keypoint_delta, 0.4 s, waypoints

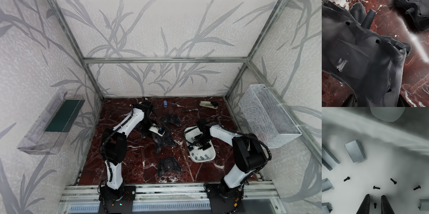R 266 896 346, -11 99 -8, -46 2 89, 13. L -46 796 399, 34 92 -16, -50 4 -86, 51. Camera 912, 0 79 62, 100 0 0

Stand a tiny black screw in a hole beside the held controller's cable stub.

R500502500500500504504500496 L490448435552490551499492484
